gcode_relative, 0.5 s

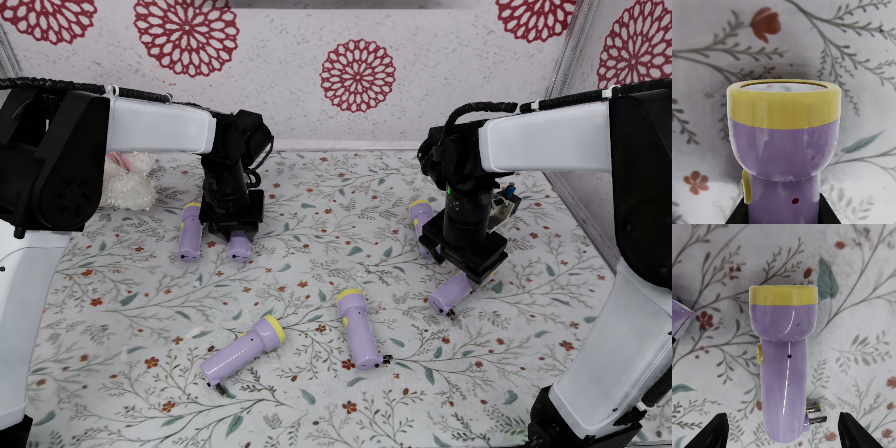R 288 -257 71, 14 -15 -98, -79 -61 -2, 64. L 429 97 24, 20 -2 -98, 1 -100 2, 36. Camera -190 -38 574, 76 -5 -65, -5 -100 1

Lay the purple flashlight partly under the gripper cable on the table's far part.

T1 G91 G1 X-1.0 Y0.7 Z0.1 A-0.2 B-0.1 C0.2 S64.4
T2 G91 G1 X-0.1 Y0.0 Z0.5 A0.0 B0.0 C0.0 S0.0
